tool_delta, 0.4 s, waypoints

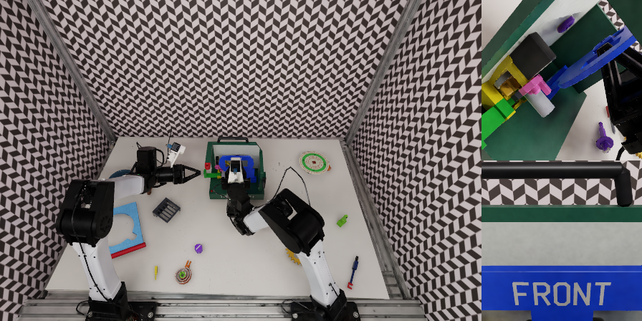R -16 712 568, 1 -5 100, 100 0 -1, 28. L -164 735 549, 94 24 25, 35 -70 -63, 20. Camera 870, 0 77 64, 100 0 0

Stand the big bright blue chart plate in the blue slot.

R498500500500500500499 L501500500500500500499
